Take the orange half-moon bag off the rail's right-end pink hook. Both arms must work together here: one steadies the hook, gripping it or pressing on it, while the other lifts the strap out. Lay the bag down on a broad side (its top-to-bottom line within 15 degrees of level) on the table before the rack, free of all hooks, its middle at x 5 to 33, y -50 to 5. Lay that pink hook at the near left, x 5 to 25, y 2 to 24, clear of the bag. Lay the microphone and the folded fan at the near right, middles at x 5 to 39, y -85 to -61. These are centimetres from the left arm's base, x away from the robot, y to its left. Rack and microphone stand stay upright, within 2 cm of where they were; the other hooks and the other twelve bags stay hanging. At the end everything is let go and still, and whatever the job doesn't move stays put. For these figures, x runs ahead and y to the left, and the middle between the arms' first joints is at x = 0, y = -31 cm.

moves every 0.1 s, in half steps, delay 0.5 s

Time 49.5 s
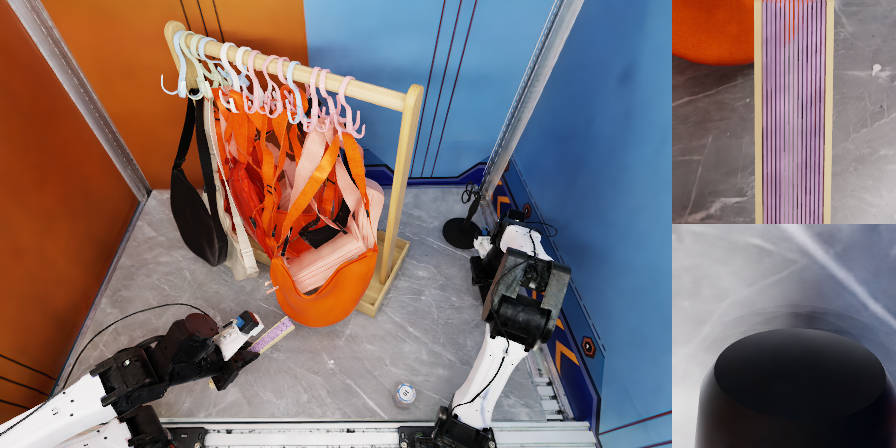C551 R596716371502600510600498500049 L455688317556573539556501417024

R493446494502500500500 L597464531513502483490
R490414499511500499500 L600464529513502483490
R479374501526498496464 L600464529513502483490
R467340502543498494464 L602464528512502485490
R449326497557496494480 L602466528512502485490
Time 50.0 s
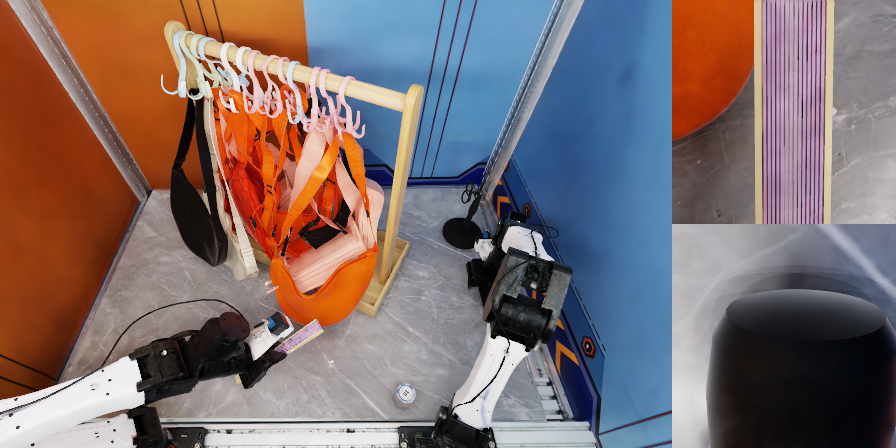C551 R595716368500600505600500500068 L470689317560572534549501413024

R433338489563496497500 L602468528510502484490
R424352491566494498500 L600472527510502486490
R424358499570494499500 L601474525510502486490
R425354502574494500500 L601476523510504486490
R427348504577496499500 L600476521507504487490
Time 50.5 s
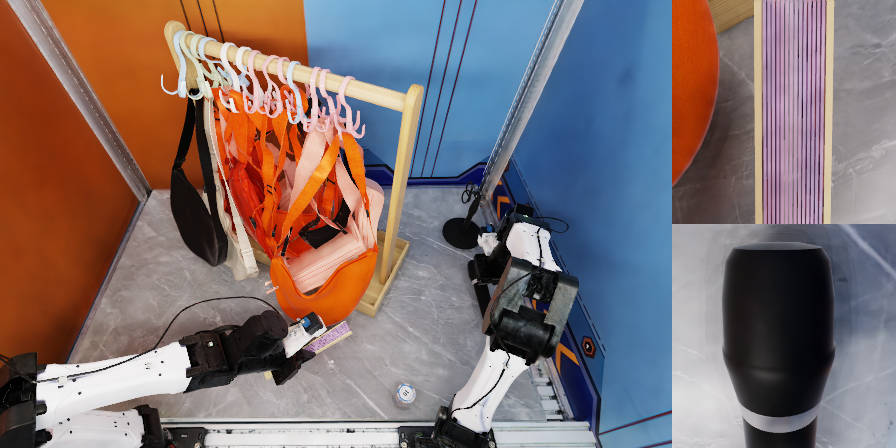C551 R592698365502599517600497500033 L485693319560573531544501410024

R427346502577496499500 L599478523507504487490
R425344502577496499500 L600480521507504487490
R426346500576496501500 L600484519507506489490
R426344500576496501500 L599486515504506491490
R423348503572500502500 L599488515504506491490
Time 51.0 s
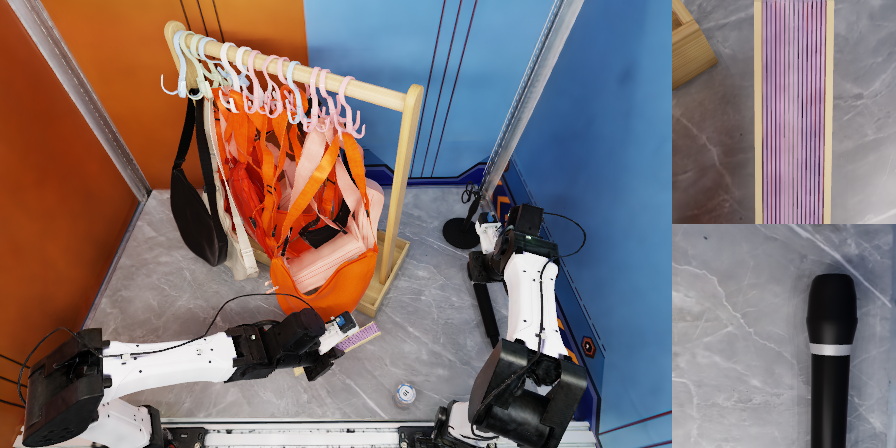C551 R578674359504586551600494503033 L501696321561574528541501409024

R422348507569506503500 L594490513504508493490
R418356516563514504500 L590496510503508495490
R420360521560522507500 L589500508503508497490
R424360524558528508500 L589502506500510498490
R432346524559534511500 L590504504500510498490
